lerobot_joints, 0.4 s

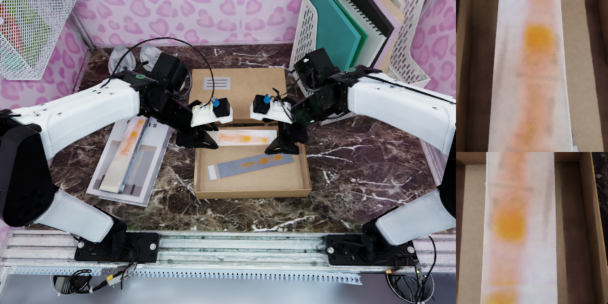R joints 26 87 59 -41 -35 -56, 251 -70 135, 1 64 -77, 100 -1 0, 89. L joints -28 87 59 -42 35 57, 244 68 134, -1 -64 -77, -100 1 1, 42. Camera -119 1 713, 49 5 -87, 2 -100 -4
{"right_j1.pos": 26.5, "right_j2.pos": 86.8, "right_j3.pos": 59.4, "right_j4.pos": -41.4, "right_j5.pos": -34.7, "right_j6.pos": -56.3, "right_grip.pos": 100, "left_j1.pos": -27.7, "left_j2.pos": 87.0, "left_j3.pos": 59.4, "left_j4.pos": -42.0, "left_j5.pos": 34.7, "left_j6.pos": 57.0, "left_grip.pos": 47}

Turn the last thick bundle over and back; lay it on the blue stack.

{"right_j1.pos": 26.5, "right_j2.pos": 86.9, "right_j3.pos": 59.3, "right_j4.pos": -41.4, "right_j5.pos": -35.3, "right_j6.pos": -56.2, "right_grip.pos": 100, "left_j1.pos": -27.7, "left_j2.pos": 87.0, "left_j3.pos": 59.4, "left_j4.pos": -42.0, "left_j5.pos": 34.7, "left_j6.pos": 57.0, "left_grip.pos": 42}
